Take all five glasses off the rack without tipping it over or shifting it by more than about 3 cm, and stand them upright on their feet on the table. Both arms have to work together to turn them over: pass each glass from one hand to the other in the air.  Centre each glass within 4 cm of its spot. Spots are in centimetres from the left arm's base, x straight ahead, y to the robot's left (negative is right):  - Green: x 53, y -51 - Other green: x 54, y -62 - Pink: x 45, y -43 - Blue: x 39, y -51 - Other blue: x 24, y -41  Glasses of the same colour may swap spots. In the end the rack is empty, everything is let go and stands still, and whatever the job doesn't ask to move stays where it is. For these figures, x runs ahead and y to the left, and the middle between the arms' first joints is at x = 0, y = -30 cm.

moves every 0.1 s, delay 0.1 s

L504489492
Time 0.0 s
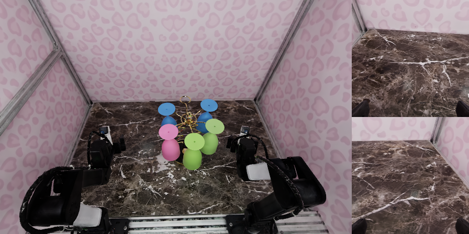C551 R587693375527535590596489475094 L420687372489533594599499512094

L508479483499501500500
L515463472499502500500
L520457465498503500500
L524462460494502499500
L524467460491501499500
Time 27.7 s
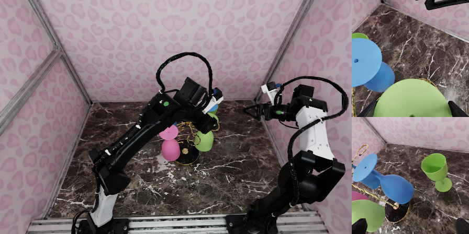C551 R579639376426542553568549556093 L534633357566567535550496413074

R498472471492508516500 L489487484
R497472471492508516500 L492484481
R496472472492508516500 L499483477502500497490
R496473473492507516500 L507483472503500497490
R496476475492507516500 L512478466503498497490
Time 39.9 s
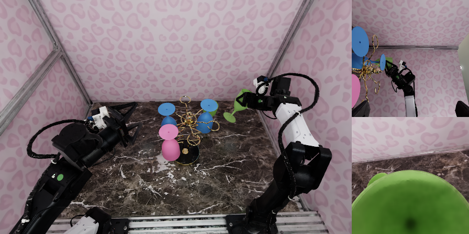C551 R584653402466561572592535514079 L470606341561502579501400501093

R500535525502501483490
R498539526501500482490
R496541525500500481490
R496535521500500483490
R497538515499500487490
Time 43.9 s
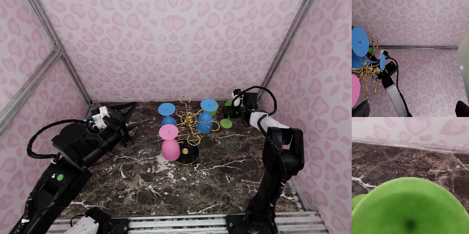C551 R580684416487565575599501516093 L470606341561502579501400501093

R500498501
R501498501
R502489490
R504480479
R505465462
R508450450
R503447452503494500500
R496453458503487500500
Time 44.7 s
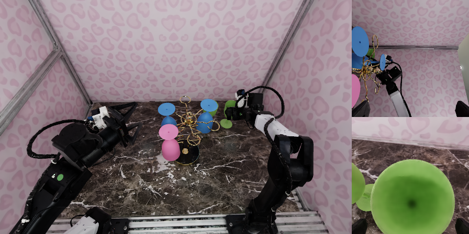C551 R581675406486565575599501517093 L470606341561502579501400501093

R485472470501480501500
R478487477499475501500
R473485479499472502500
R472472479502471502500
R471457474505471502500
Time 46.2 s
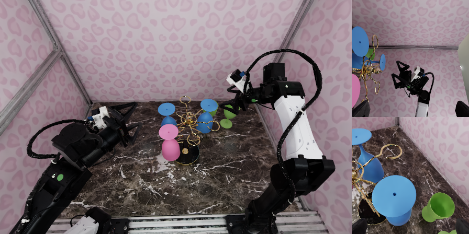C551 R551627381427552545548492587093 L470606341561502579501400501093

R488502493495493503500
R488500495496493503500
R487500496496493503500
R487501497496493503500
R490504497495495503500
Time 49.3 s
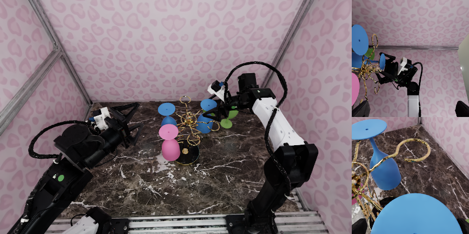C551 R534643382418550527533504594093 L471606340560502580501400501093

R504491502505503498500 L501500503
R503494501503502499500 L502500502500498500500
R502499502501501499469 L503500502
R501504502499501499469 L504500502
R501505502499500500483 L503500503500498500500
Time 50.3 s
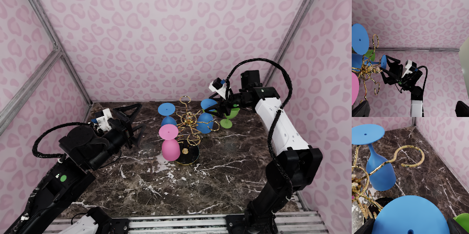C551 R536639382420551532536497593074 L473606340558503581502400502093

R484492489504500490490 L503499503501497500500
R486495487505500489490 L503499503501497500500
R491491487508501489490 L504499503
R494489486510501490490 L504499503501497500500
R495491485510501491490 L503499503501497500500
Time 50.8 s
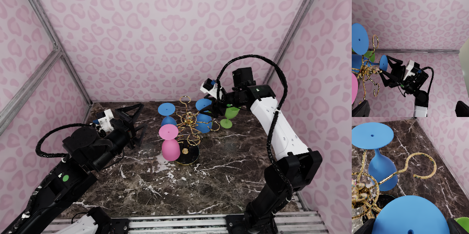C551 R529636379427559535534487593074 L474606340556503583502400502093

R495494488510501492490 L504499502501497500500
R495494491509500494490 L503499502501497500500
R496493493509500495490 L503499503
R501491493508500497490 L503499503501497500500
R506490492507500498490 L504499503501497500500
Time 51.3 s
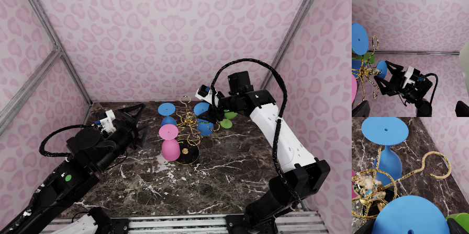C551 R527636373433563539533479592074 L475607340554503584501400502093

R511489492506500500490 L505499502
R514489493505499501490 L504499502
R522487496502501504490 L503499502501497500500
R528485497499502506490 L504499502501497500500
R532479494496503509490 L504499502501497500500
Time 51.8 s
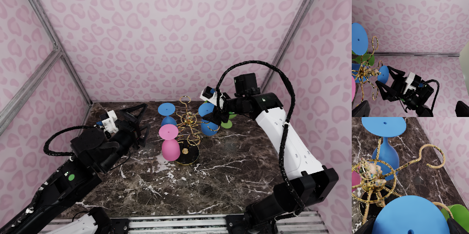C551 R533635371435563543537477590074 L477607340552502585501400502093

R532472490496503511490 L503499503501497501500
R524467489498501511490 L502499502
R520462490500501511490 L502498502
R517459489500502511490 L503497501501498500500
R519456491500504512490 L503497501
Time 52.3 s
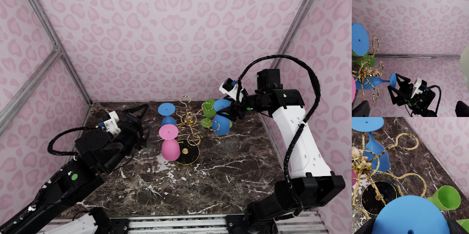C551 R548628371435559547548484586074 L478607340550503586502400502093

R511469493499502510490 L503497501
R509471495498503512490 L502497501
R510470497497504513490 L502496501502498500500
R515461499497507515490 L503496500
R510467499498504512490 L503497501
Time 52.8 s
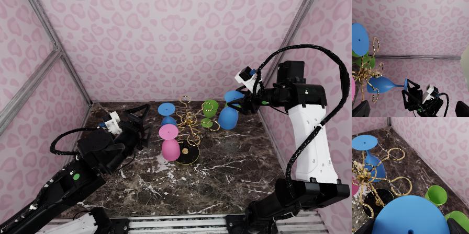C551 R555616370434553554557487581074 L478607340549503587502400502093

R507468496496505515490 L503498501
R508468496494506518490 L503498501501498500500
R508471498494506517490 L504498501
R506470497493507520490 L504498501
R501471495491507523490 L504498502501498500500
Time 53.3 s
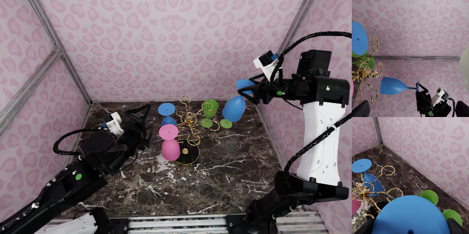C551 R562601370435543563569497572074 L480607340548503588502400502093

R498474495489508526490 L504497501
R496474495489508527490 L505497500501497500500
R491477495489507527490 L504497500501497500500
R488477492490506527490 L504497501501497500500
R483479490491505527490 L502495502501497500500
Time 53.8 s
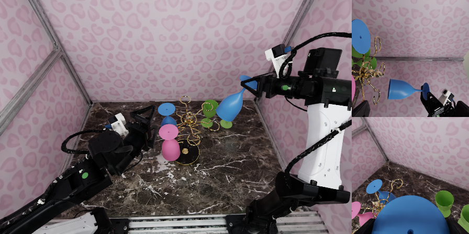C551 R563596369434536566575529559074 L482609340546504589503400503093

R480481490492504527490 L502495501501497500500
R477484491492503526490 L503495501
R477484493493503526490 L503496500501498500500
R477486495494504526490 L503496501501497500500
R477488497494505525490 L504496500
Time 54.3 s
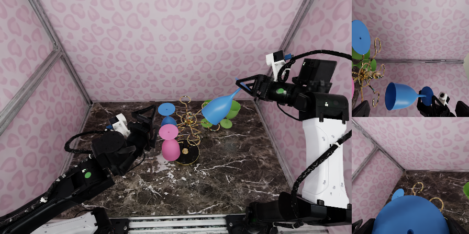C551 R555597365430527566565561544074 L483609341544504590503400503093

R477487498494507525490 L504496501
R479486500495509524490 L503496501501498500500
R480488502495511524490 L502496501501498500500
R480489503495512524490 L503496500
R480490504496513525490 L503496500501498500500
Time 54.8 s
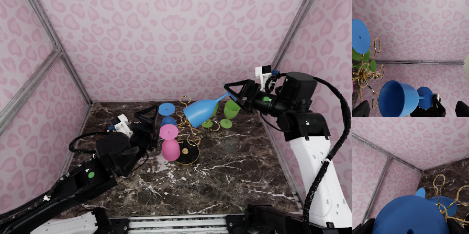C551 R544601361428519567547584527074 L485609341542504591503400503093

R481491505496514525490 L503496500
R481491506496516525490 L503496501501498500500
R483489507497517525490 L503496501
R491483508501514519490 L503496501
R496483509503514518490 L502497500
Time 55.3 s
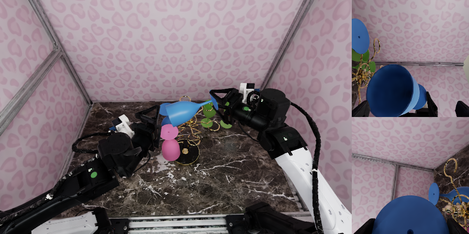C551 R532609359432515572526596506074 L486609341540504591503400503093

R497481508504513516490 L502497500
R494484505504512515490 L502497500501499500500
R493483503504510514490 L503497500
R500478504506509511490 L502498500
R503477504507508510490
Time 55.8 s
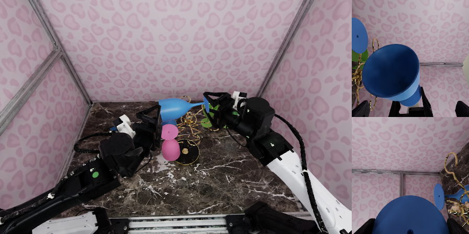C551 R527613361438512578515599497074 L486609341540503592502400503093

R502478503507507509490
R498481502506506509490
R496483501506505509490 L501499500
R497482502506506509490 L502500500
R499482502506505508490
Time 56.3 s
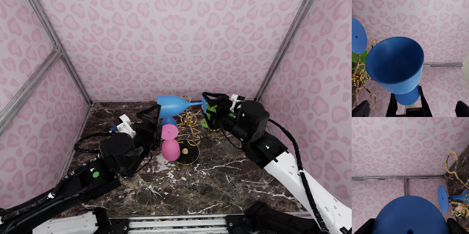C551 R525614361443510581507600493074 L486608341539503592502400502093

R501480503507504507490
R503479503507504505490
R503480502507503504490
R502480502507502504490
R501480501507501504490
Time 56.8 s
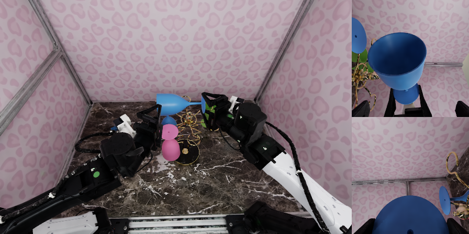C551 R525614361445508583504600493074 L487608341539503592502400502093

R501482501507501503490
R500485500505501502490
R500490500504500501490
R500494500
R500495500
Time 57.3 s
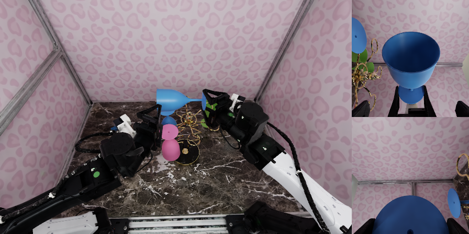C551 R525610362446502584500600498074 L487608341539503592502400502093

R500497500
hold
hold
L504499514500499500500
L507499527
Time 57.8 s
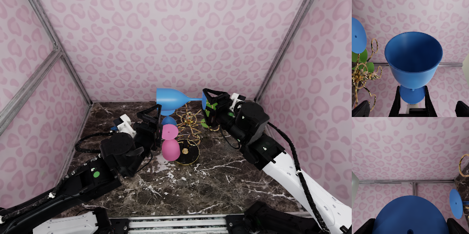C551 R525609362446501584501600499074 L487608341539503592503400502093

L511497537
L512495539
R499503500 L515493533501503498500
R499503500 L515490529502504497500
R499502500 L512492522502503498500
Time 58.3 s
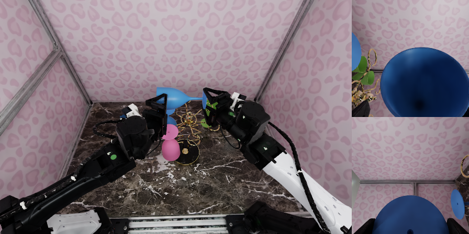C551 R525608362446501584501600500074 L491609355536505593504400504093

R499502500 L509495517501503498500
R499502500 L505495509501503498500
R499502500 L502494504
L500494502
L499494501
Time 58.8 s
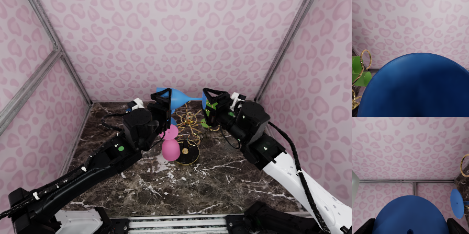C551 R525608362446501584501600499074 L494609360538505593504400503093

L499494502
L499494502
L499494501
L500497501
L500499500500500500472
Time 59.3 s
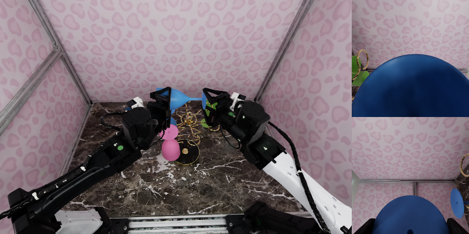C551 R525608362446501584501600499074 L494608361539503592503400502093

L500500500500500500472
L500501500500500500484
L500501500500500500488
L500501500500500500488
L500501500500500500488
R500501500499500501522
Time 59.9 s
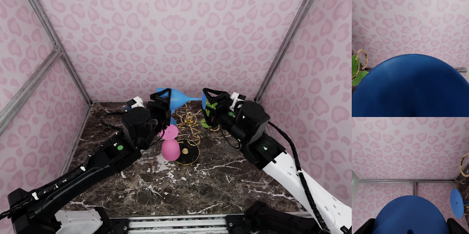C551 R525608362446501584501600499074 L494608361539503592503400502077

R500501500499500500522
R500501500500500500515
hold
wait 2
R508501492 L486501496500500502490
R516501483 L473501491500501504490
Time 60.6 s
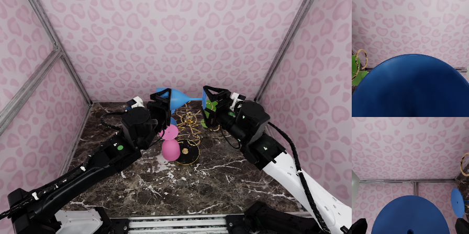C551 R525608362446501584500600499093 L494608361539503592503400502077

R527501473 L470503478501504510490
R534502466 L475504465501506515490
R530505469 L486507463501508517490
R528511471497499498500 L492515463500508521490
R526517473495498497500 L496523464499509524490
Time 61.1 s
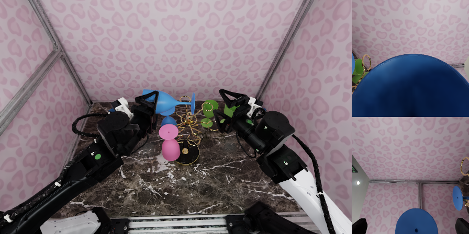C551 R536604352448495585497600504093 L483604352541502591510401498077

R525520475494498496500 L497525466499508524490
R522517474494497497500 L495525462500508526490
R519516475494496497500 L494526459500508528490
R510518483494496498500 L494524469500506523490
R502518490494495498500 L493527471501504525490
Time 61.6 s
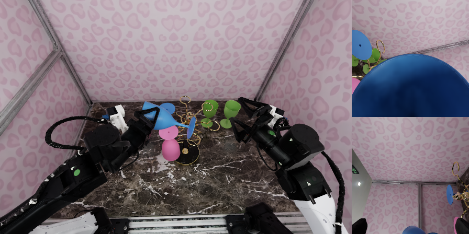C551 R548604343449495586498600504093 L483606339551510586530405494077

R495517495494495498500 L493528470502504527490
R495517500494496498500 L501535465503505530490
R497516501494498499500 L503538467505504532490
R498514502495499499500 L508543479506501530490
R499512502496500499500 L511548489507499529490
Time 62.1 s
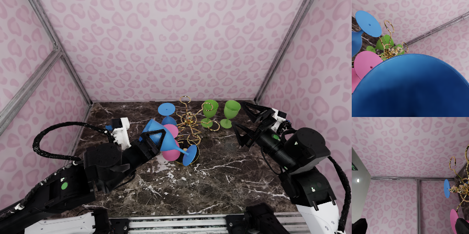C551 R549605340446497584499600503093 L486614323558522579553417484077

R500508501 L512548495507497526490
R500503501 L516548497508498525490
L518544497508498523490
L518540497509498520490
L511526499507498514490
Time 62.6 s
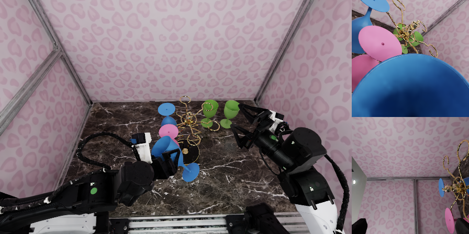C551 R549608340446500584500600499093 L496632320552534579575438478077

L510524499508498513490
L511526499508498514490
L517536497508499518490
L511531498507499516490
L510530499507499515490
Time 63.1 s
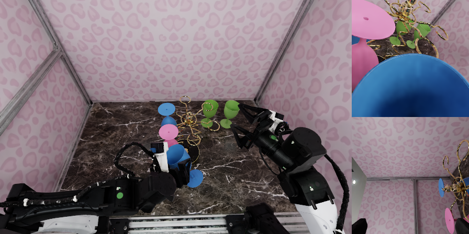C551 R549608340446501584500600499093 L503642318548537580583450473077

L511529498508499515490
L516536497509499518490
L510531497507499516490
L509531498508499516490
L509529499509498516490
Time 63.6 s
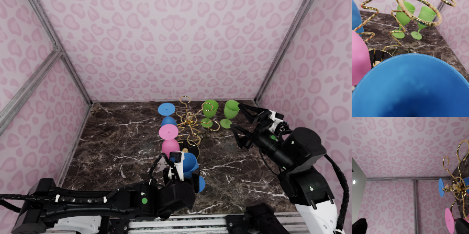C551 R549608340446501584500600499093 L513655317543541580589468468077

L515535498509499518490
L509529498508499516490
L510524501508499515490
L513520504509499514490
L517524505509499515490
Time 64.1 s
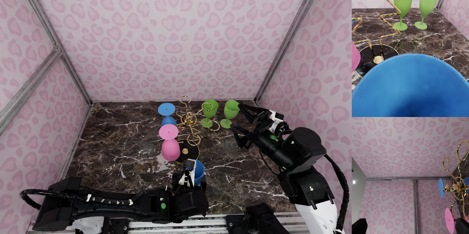C551 R549608340446501584500600499093 L520668316538544581593485465077

L517522512508499514490
L515515519508499511490
L514506528507498507490
L513502534506498505490
L508499525505498504490
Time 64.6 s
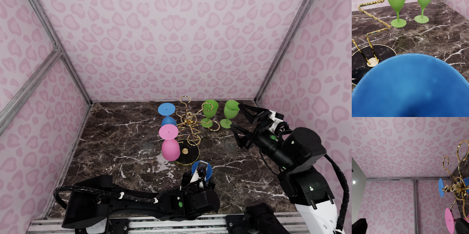C551 R549608340446501584500600499093 L528678322533544583593499464077

L508499520503500504490
L507500518502501504490
L508502518502501504490
L504502515502500504490
L503504511502500504490
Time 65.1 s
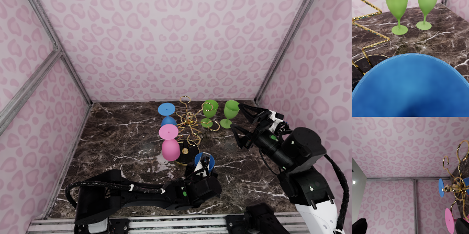C551 R549608340446501584500600499093 L531679331532543585594500465077

L503504508501500503490
L504505508501500503490
L502505508501500503490
L501505507501500503490
L500506505501500503490
